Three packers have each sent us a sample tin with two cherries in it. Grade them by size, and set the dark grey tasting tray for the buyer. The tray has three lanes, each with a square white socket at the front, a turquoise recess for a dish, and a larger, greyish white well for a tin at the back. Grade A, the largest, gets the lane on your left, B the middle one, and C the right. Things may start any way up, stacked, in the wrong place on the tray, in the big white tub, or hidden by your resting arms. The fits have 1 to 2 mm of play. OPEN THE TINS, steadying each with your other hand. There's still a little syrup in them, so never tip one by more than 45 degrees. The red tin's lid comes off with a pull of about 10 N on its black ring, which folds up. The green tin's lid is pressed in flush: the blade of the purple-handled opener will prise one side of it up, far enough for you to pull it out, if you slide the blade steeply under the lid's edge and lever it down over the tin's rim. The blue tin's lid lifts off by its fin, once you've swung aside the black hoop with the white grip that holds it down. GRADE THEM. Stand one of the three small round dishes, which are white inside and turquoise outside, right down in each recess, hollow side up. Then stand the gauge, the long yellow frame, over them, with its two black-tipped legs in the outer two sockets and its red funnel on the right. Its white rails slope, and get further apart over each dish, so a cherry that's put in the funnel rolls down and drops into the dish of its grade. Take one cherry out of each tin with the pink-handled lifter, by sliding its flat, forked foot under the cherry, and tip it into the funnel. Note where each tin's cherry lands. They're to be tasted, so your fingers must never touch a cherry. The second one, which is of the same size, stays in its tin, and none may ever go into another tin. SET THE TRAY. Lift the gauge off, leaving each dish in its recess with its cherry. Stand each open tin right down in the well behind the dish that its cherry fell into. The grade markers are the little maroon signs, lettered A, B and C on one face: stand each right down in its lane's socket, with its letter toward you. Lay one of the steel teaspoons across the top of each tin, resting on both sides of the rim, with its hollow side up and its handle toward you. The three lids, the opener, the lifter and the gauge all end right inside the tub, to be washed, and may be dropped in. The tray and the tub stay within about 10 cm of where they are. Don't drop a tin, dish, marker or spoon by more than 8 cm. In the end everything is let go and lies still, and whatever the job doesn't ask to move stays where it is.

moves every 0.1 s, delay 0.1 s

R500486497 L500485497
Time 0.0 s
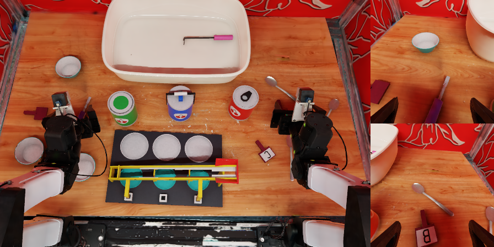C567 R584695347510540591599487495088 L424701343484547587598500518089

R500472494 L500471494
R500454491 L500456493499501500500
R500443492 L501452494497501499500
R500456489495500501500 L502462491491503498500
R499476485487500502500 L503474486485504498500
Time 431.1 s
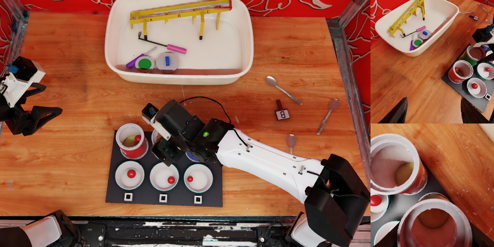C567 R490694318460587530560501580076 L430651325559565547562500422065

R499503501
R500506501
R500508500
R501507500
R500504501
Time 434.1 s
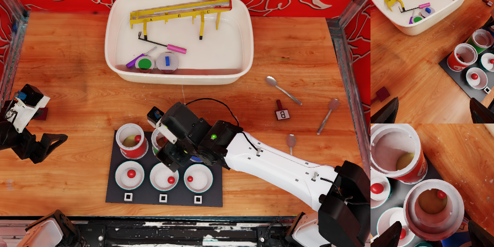C567 R494691314462588528559500580086 L426666315549573547573495432088

R500459500501501503500 L485528482495489506500
R498453501501501503500 L485535477494488507500
R499460500501501503500 L487526482495491506500
R502473498 L484527488495491507500
R505485497 L479531492494490507500
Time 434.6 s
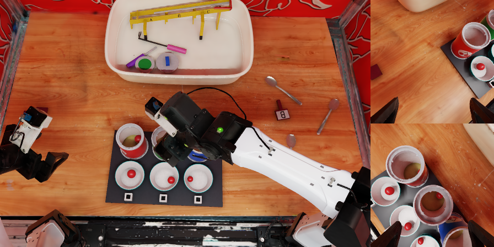C567 R493680315460587529559500580086 L423677307540579547581494442088

R504488497 L476539490492487507500
R501486499501501503500 L479528494495490507500
R500485500502501503500 L475524505495490508500
R500485500502501503500 L470522516495489508500
R500485501502501503500 L465528522493486508500
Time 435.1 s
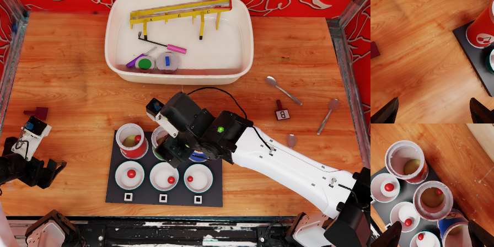C567 R495680314462588528560500580086 L417689304529585545588494453088

R499488501502501503500 L471523518495489507500
R499493501 L472518523495489507500
L470511530496489508500
L467511538495488508500
L470504533498489508500
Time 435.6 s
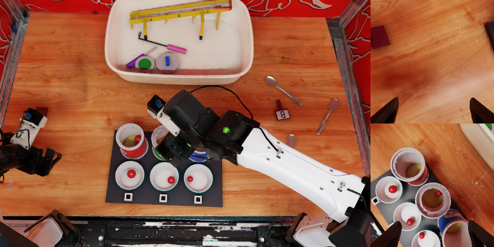C567 R495676314460586530560500580086 L410698310522590538593493463088

L469499536499488510500
L469499539498488509500
L474499533498490507500
L473499534498490507500
L474498533498489508500
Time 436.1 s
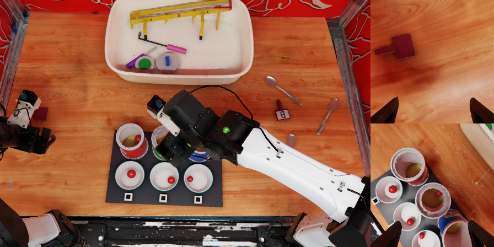C567 R495676314460586530560500580086 L402701323513593534596496473088

L478497529499492507500
L479498528498491507500
L481498525498491506500
L481498527497492506500
L484498521498493505500
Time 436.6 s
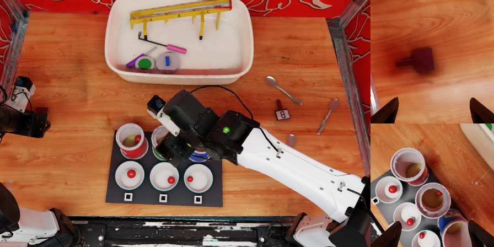C567 R495676314460586530560500580086 L395702333505595531599501483088

L486499517498493505500
L489499514497493504500
L490500514497494504500
L490500513497495504500
L490500511497495504500
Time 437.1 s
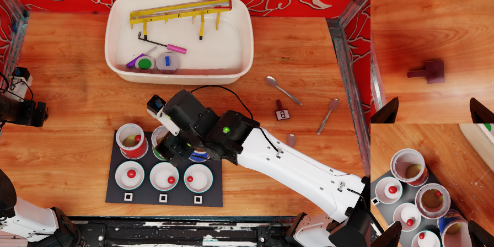C567 R494676314460586530560500580086 L393702339500596528599503489088

L490500510497495504500
L491499511497495504500
L492499508498496503500
L494499506499497503500
L495499504499498503500
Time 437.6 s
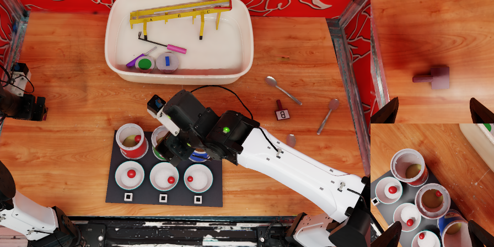C567 R494676314460586530560500580086 L391702342497597526600505493088

L495499504499498503500
L495499504499498502500
L495499504
L496499504
L498500502
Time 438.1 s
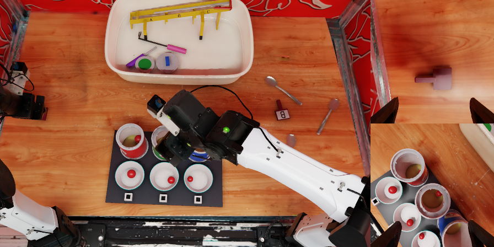C567 R494676314460586530560500580086 L390702343496597525600506495088

hold
hold
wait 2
L500509502
L499517504
L499522505
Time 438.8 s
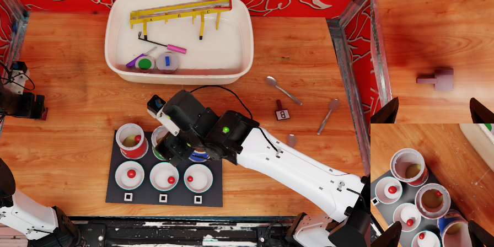C567 R494676314460586530560500580086 L390703343495597525600507495088

L500519504
L501517502
L500515502
L500516501
L501517500
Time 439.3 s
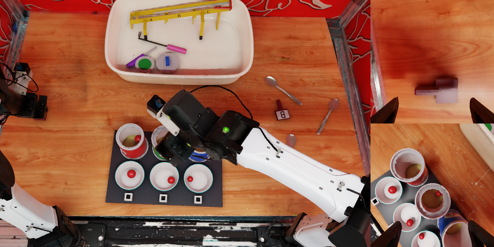C567 R494676314460586530560500580086 L389708346495597525600507495088

L501513499
L501513499
L501513499
L502514499
L502512497
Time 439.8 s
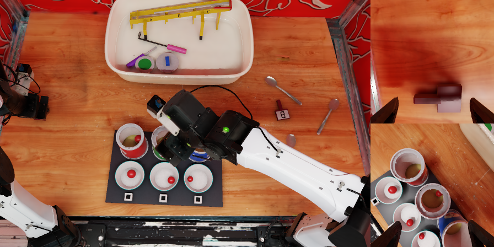C567 R494676314460586530560500580086 L389711347494597525600507495088

L502509497
L502507496
L502507496
L502507496
L503507495
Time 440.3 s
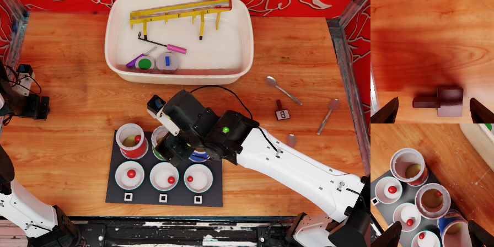C567 R494677314460586530560500580086 L389712347494597526600507495088

L502506496
L501503498
hold
hold
hold
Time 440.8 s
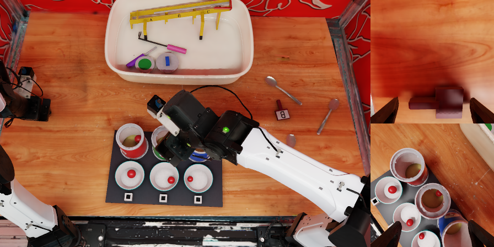C567 R494677314460586530560500580086 L389714346495597525600507495088

hold
hold
R500500500500500500475 L500500500500500500460
R500500500500500500475 L500500500500500500460
R500500500500500500487 L500500500500500500460
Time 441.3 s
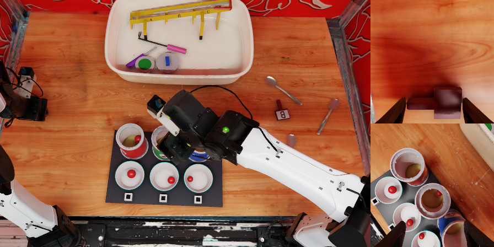C567 R494677314460586530560500580069 L389714346495597525600507495068

L501500500500500500460
L500500500500500500460
L500500500500500500460
R499489495507499503500 L501489499
R499478490515499506500 L501478498
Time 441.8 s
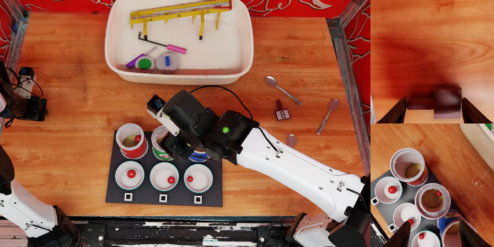C567 R494677314460586530560500580062 L389714346495597525600507495067

R493466486522499510500 L500476489
R487451488527499515500 L500474482
R479449496528501517500 L501472472502504497490
R477456501527502516500 L504476461502508493490
R481467505522503513500 L505483463501509492490
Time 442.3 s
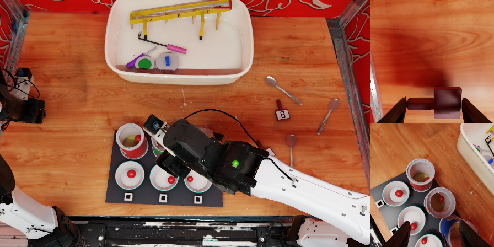C567 R491670307452574547557486581062 L390709340496597525600505495067

R478473510521503512500 L516483465500513489490
R475474514522502513500 L526481468501516486490
R477476513519502512500 L525482474501515487490
R484482510514501509500 L531480475501515485490
R491484508509501506500 L537480477501515484490
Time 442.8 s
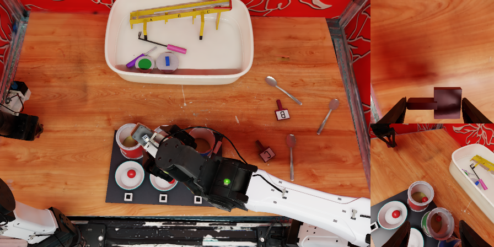C567 R483667308446558561558474577062 L393704329509597523599494484067

R495485505506501505500 L537480479501514485490
R496487503504501504500 L541478480501514484490
R497490502503501503500 L545477482501514483490
R497491502502501503500 L546478483500513483490
R498492501502500503500 L549476486501513483490
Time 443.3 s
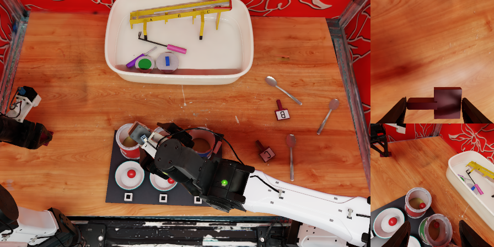C567 R482665310444552564560472575062 L405699321529594519592478468067

R498494501 L551474487501513483490
R499495500 L551474488501512483490
R500497500 L552473490500511482490
L552473493500511482490
L551472495500510483490
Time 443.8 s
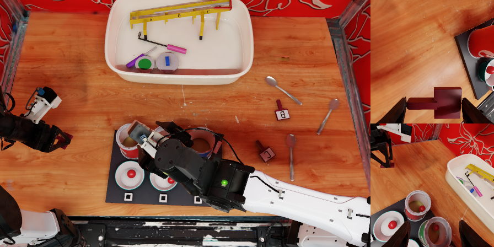C567 R481664310443550565561472574062 L421694318547588511581462455067

L549470499500509483490
L548469503500508483490
L546470505500506483490
L547472505498505483490
L547474506496505482490
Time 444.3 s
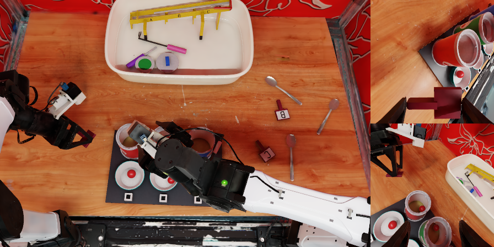C567 R481664310443550565561472574062 L439687318561579502567451445067

L546474508496505482490
L546473509496504482490
L547472508496504482490
L545471508496504483490
L534475507497502485490
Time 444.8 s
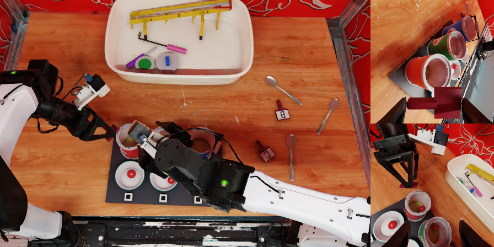C567 R481664310443550565561472574062 L456682320572569492552439441067

L528477505496501486490
L525478502496501487490
L525478502497502488490
L523479501498502489490
L519480501498501490490
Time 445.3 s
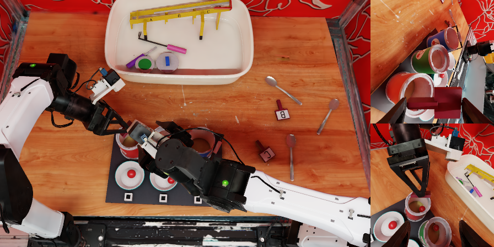C567 R481663310443550565561472574062 L466678321578560486543431441067

L516482502498500491490
L514483503498500492490
L513484503499500492490
L513484503499501492490
L513484503499501492490
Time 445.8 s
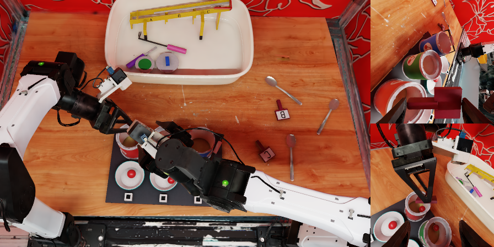C567 R481663310443550565561472574062 L470677321581557484539428442067

L511485503499500493490
L508485502500500494490
L505486502500499494490
L504487502500499495490
L504487502500499495490
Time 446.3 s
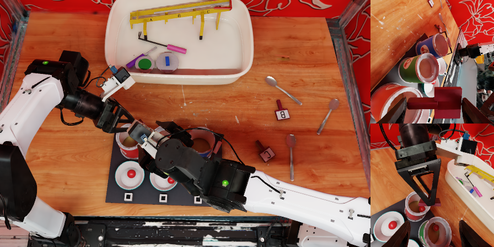C567 R481663310443550565561472574062 L472676321582554482536427442067

L504487502500500495490
L503488501500500496490
L502492500500500497490
L501497498
hold
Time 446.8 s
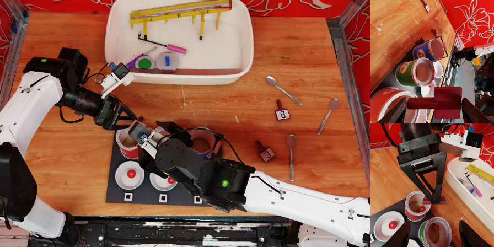C567 R481663310443550565561472574062 L474673322584551483534425442067

hold
hold
hold
hold
R494507508
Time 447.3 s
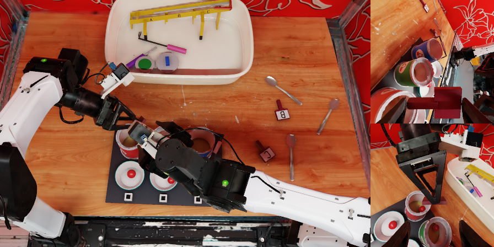C567 R481663310443550565561472574062 L474672322585550483533425443067

R489512514500501500500
R487514515
R484516517
R484510515
R484505514
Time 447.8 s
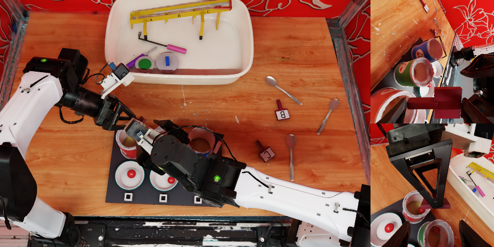C567 R479668312444552565560472574062 L474672322585550483533425443067

R484500513502500503500
R484497512502500503500
R485496512502500503500
R485497512502500503500
R486498512502500503500
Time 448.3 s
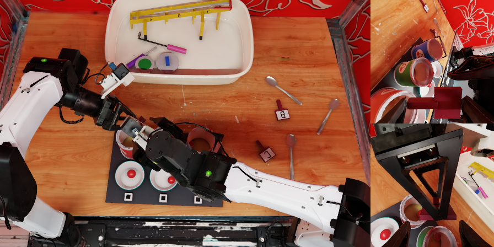C567 R476671316444552565560471574062 L474672322585550483533425443067

R486499511
R488497509
R490495508
R491494507
R491494507
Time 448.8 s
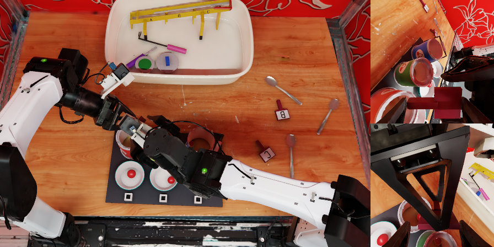C567 R475672317444551565560471574062 L474672322585550483533425443067

R491495506
R492496506
R494497505
R497499503
R498499501
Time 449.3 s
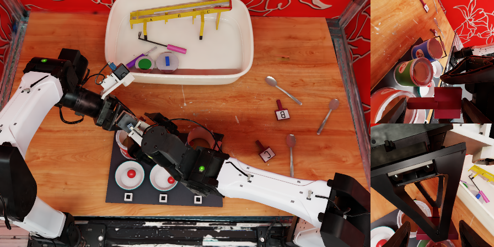C567 R473671319443550566561472574062 L474672321585550483533425443067

hold
hold
hold
R500501500499500499460
R500501500499500499460
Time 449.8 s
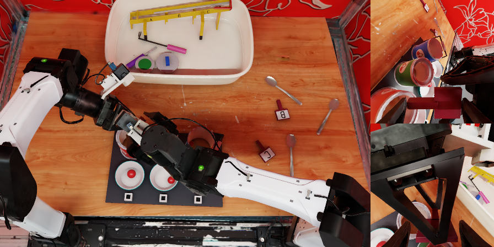C567 R473671319443549566561472574053 L474673321584551483533425443067

R500501499499500499460
R500501498499500499460
R500501499499500500460
R500501499499500500460
L500500501500500500515
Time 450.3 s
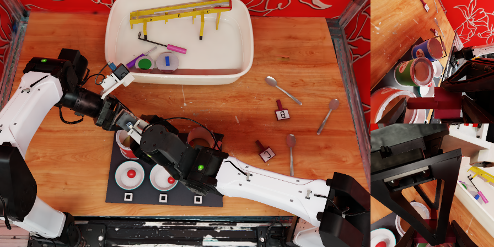C567 R473671319444549566561471574041 L474673321584551483533425443067

L500500500500500500515
L500500500500500500513
R502502500
R502502500
R502502500
